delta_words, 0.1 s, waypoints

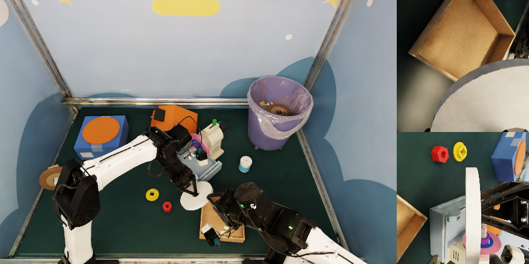R 60 683 291, -64 59 50, -46 -81 36, 38. L -14 732 360, 50 80 -32, 44 -55 -70, 49. Camera 882, 1 76 64, 100 -2 0

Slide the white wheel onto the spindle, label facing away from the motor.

R left 11 away 7 tipaway 1 tipleft 1 open 1 L right 0 tipaway 0 close 43
